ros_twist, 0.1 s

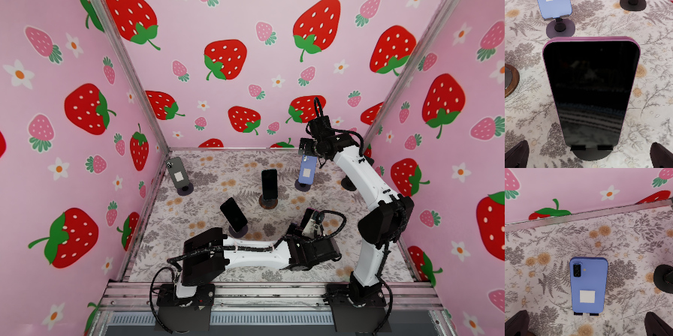R 486 -193 279, 67 -15 -73, -20 -98 2, 95. L 182 -139 152, 71 -33 -62, -44 -90 -2, 95. Camera -114 70 888, 63 0 -77, 0 -100 0

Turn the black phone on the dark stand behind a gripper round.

right_twist: {linear: {x: 0.000, y: 0.000, z: 0.000}, angular: {x: 0.00, y: 0.00, z: 0.00}}
right_gripper: {position: 0.096}
left_twist: {linear: {x: 0.029, y: 0.004, z: -0.003}, angular: {x: 0.10, y: 0.30, z: 0.05}}
left_gripper: {position: 0.096}
